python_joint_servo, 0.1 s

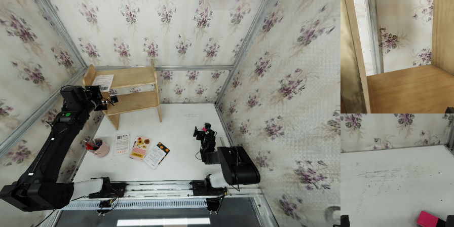R joints 1 89 12 64 6 3, 363 -317 113, 97 -9 -22, -10 -99 -3, 90. L joints 3 77 83 -23 -1 90, 428 326 394, 95 5 -30, -30 -1 -95, 90. Camera -61 -62 796, 64 -2 -76, -2 -100 1
right.servo_j([0.023, 1.550, 0.208, 1.113, 0.109, 0.053])
right.gripper.move(0.090)
left.servo_j([0.051, 1.351, 1.441, -0.397, -0.012, 1.573])
left.gripper.move(0.090)

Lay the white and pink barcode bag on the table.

left.servo_j([0.043, 1.343, 1.485, -0.523, 0.006, 1.574])
